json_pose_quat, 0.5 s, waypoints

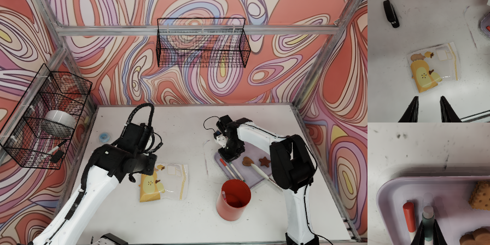R 380 -136 23, 0 -1 -100, 49 -87 1, 12. L 258 197 233, 47 -13 -88, -27 -96 0, 30. Camera -109 71 890, 64 0 -77, -1 -100 -1
{"right": {"position": [0.380, -0.136, 0.023], "rotation": [0.006, 0.967, 0.255, 0.001], "gripper": 0.012}, "left": {"position": [0.258, 0.197, 0.233], "rotation": [0.032, 0.959, -0.132, 0.248], "gripper": 0.030}}

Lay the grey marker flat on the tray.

{"right": {"position": [0.379, -0.137, 0.023], "rotation": [0.003, 0.967, 0.256, -0.002], "gripper": 0.010}, "left": {"gripper": 0.029}}
